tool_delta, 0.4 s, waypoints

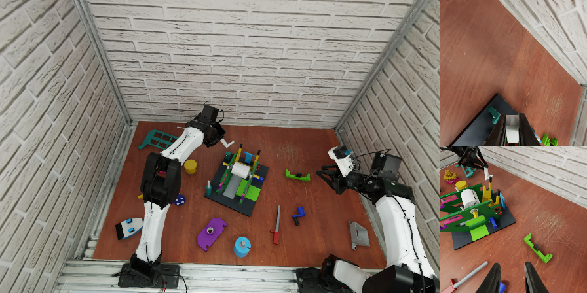R 383 655 408, -53 55 65, 78 1 63, 28. L 23 768 651, 36 77 52, 73 -58 35, 14. Camera 905, 3 79 61, 100 -4 0

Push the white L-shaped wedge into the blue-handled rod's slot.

R500501500500500499501 L482470505511491491486
